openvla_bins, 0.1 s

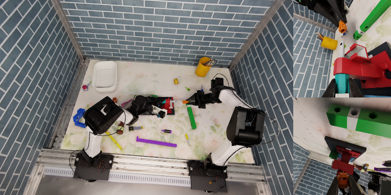R 255 26 928, -70 16 70, 2 98 -21, 17. L 94 27 933, 85 -27 45, -1 85 52, 22. Camera 911, 2 -51 -86

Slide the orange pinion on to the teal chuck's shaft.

127 128 128 128 128 128 8 128 128 128 128 128 128 30
